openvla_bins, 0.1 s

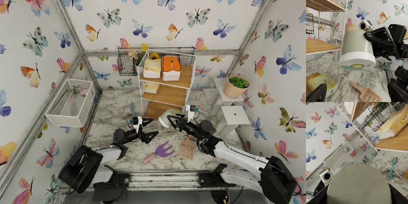R 101 79 710, -81 -50 30, 38 -5 93, 75. L 2 136 720, 93 -37 6, 29 61 -74, 89. Camera 896, -1 -63 -77

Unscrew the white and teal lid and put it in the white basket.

128 128 128 128 128 128 196 130 127 129 128 128 128 255
